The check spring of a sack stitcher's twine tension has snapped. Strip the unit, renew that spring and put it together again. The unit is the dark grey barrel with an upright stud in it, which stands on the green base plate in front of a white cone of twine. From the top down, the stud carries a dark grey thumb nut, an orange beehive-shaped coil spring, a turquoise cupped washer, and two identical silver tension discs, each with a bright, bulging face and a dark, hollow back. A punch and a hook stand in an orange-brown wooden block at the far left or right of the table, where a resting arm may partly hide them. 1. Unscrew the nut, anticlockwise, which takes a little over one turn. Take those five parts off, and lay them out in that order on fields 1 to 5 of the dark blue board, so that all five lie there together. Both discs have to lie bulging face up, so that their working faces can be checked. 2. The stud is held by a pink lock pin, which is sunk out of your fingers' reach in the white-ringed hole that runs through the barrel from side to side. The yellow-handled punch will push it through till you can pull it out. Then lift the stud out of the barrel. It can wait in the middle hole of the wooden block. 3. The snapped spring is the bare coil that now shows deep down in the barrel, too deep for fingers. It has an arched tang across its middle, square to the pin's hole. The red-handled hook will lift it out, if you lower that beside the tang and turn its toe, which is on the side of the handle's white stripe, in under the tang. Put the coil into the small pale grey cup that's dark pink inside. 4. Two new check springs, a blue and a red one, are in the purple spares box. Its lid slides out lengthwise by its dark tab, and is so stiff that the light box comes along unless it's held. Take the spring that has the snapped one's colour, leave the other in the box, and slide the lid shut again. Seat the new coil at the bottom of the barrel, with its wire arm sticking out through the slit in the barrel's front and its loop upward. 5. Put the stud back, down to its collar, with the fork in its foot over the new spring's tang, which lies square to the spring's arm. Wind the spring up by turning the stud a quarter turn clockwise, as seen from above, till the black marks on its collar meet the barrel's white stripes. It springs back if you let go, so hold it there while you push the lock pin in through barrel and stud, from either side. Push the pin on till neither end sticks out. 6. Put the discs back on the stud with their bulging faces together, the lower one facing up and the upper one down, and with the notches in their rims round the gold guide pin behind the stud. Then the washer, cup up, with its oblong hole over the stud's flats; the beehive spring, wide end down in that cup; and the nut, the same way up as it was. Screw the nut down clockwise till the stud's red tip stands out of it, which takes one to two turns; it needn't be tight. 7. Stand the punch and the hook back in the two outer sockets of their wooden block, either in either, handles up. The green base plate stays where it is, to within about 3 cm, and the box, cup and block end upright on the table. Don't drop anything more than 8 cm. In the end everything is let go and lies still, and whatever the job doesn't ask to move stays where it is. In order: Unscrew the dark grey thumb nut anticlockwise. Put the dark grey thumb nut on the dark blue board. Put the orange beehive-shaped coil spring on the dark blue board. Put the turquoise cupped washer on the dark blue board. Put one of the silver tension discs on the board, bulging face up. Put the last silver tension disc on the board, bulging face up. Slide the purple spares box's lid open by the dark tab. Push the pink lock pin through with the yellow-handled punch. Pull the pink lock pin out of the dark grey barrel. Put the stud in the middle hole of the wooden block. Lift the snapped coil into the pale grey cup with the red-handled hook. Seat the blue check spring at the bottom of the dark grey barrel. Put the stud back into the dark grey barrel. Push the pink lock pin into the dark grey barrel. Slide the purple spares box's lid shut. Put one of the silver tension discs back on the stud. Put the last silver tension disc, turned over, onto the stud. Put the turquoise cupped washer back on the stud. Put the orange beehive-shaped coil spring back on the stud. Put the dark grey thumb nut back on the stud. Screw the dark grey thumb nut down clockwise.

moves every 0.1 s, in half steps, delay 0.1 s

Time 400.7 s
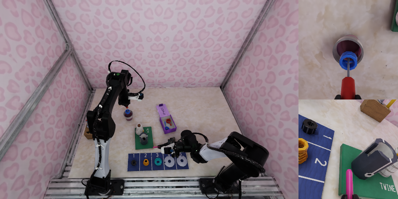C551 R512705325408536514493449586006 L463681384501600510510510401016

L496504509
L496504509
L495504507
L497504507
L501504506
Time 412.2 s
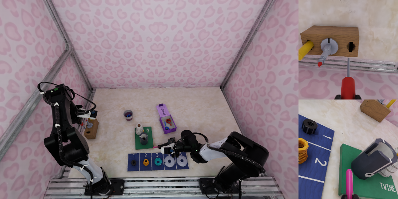C551 R512705325408536514493449586006 L402675349496600505506505400016

L503538497492504491490
L506536499494502493490
L506536501494500493490
L508536500494500493490
L508530500496500493490
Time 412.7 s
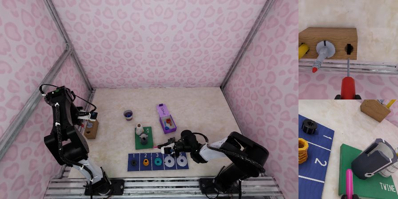C551 R512705325408536514493449586006 L401678349496600503505504400016

L508524498496500493490
L508520500496500493490
L508516500496500493490
L510516498496500493490
L510516498496500493490
L510516498496500493490
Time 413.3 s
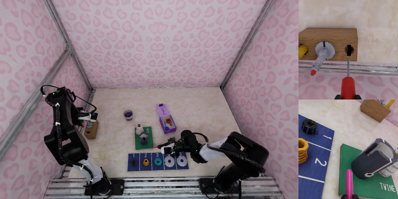C551 R512705325408536514493449586006 L401680349497600503505503400016

L508512500497500495490
L506506501
L506502501
L504500501
hold
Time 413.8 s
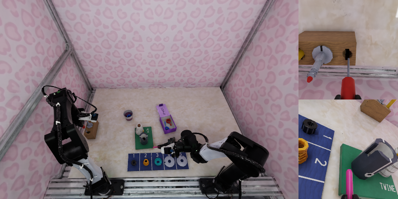C551 R512705325408536514493449586006 L402682349499600501505501400016

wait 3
L503504503
L505508505
L505510505
L503514503
L501516506
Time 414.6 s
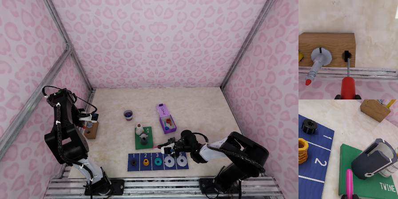C551 R512705325408536514493449586006 L402683348500600501505501400016

L501512506
L501510506
L501514506
L501514506
L501514506
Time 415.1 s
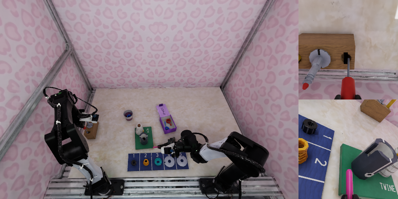C551 R512705325408536514493449586006 L402684348499600501506501400016

L501512506
L501512506
L501512506
L501512506
L503512503
L503512503
L503512503
L501512504
L501512504
L501512504
L501512504
L501508506
L501502506
L501504506
L500504508
L500504508
L500504508
L500504508
L500504508
L500502508
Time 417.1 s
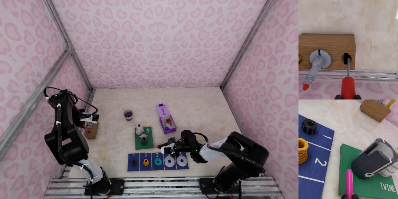C551 R512705325408536514493449586006 L403685349500600501505501400015

L497494503
L498488498
L498488498
L498488498
L498488498
L498490498
L499492496
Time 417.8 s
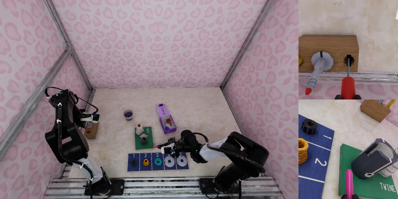C551 R512705325408536514493449586006 L402685350500600501506501400015

L501494496
L501494496
L498498492
L496500491
L496502493
L499506494
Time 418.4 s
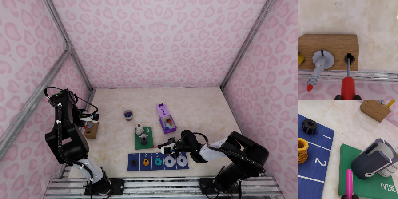C551 R512705325408536514493449586006 L403684350499600502506502400015

L499508494
L499508494
L499510494
L499510494
L499508494
L497506497
L498504498
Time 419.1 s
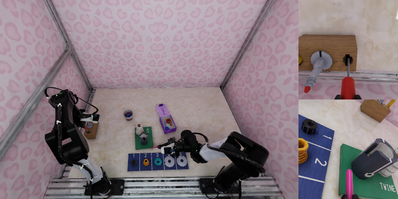C551 R512705325408536514493449586006 L403685349500600501506501400015

hold
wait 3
L497502503
L495504505
L495502505
L497502505
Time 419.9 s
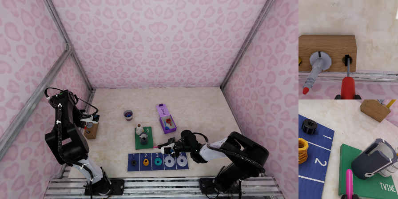C551 R512705325408536514493449586006 L403685349499600501505501400015

L497504503
L498504502
L498502502
hold
hold
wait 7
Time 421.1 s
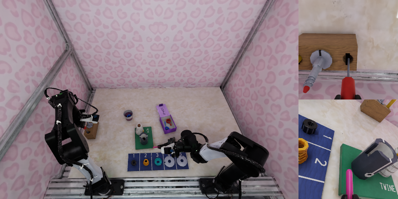C551 R512705325408536514493449586006 L402685349499600501505501400015

hold
hold
hold
hold
hold
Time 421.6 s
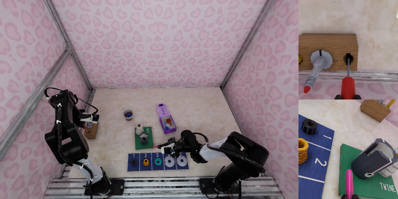C551 R512705325408536514493449586006 L402685349499600501505501400015

hold
L506502499
L510502500
L510502500
L510502500
L508502498
L506502499
L505504497
L505502497
L506502499
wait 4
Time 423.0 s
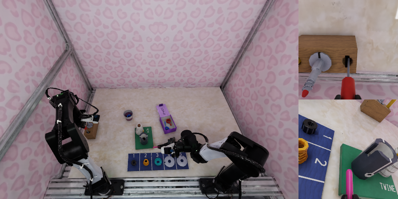C551 R512705325408536514493449586006 L403686349499600501506501400015

hold
L498502500
L497506503
L495512507
L496516511
L496524511
L497528513
L496532511
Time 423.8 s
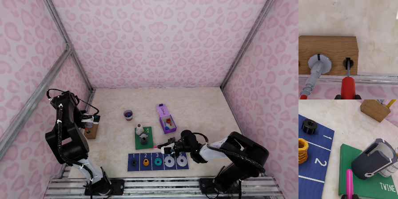C551 R512705325408536514493449586006 L403689349499600501506501400015

L496536511
L496540509
L496540509
L494530510
L496526509
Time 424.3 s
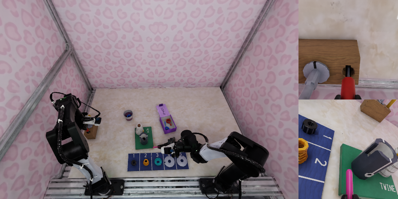C551 R512705325408536514493449586006 L403694349499600501506501400015

L496526509
L497524507
L497524507
L495524507
L497528503
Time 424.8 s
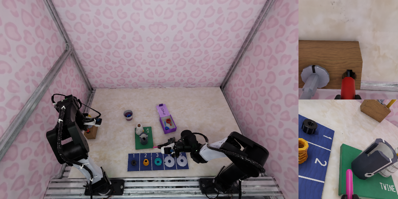C551 R512705325408536514493449586006 L403696350499600502506502400015

L496530501
L496528501
L495520503
L495516503
L497514503
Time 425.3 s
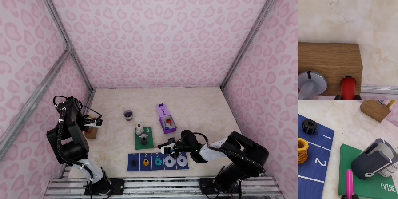C551 R512705325408536514493449586006 L403699350499600502506502400015

L497514503
L497514503
L495514503
L497514503
L497514503
L498512502
L500510502
hold
L500494502
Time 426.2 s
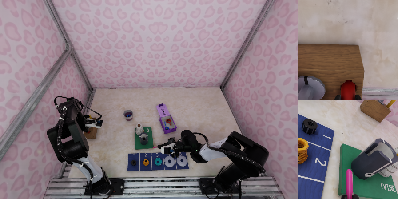C551 R512705325408536514493449586006 L402701350499600500506500400015

L500496502
L500496502
L502494502
L500494502
L500496502
L500496502
L502496502
L502496502
L500496502502500498518
L500496502502500500518
L500496502500500500514
